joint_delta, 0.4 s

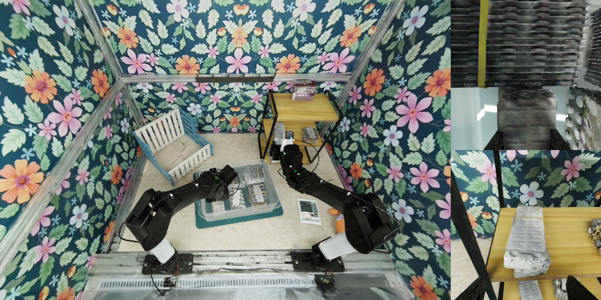R joints 22 87 51 22 26 6, 454 -201 228, 97 -8 -22, -8 -100 1, 74. L joints -43 93 63 -47 -11 -51, 264 107 72, 28 1 -96, 16 -99 4, 41. Camera -120 73 885, 63 -1 -77, -1 -100 0

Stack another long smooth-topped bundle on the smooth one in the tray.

R494508507496500508501 L505507496494492512489
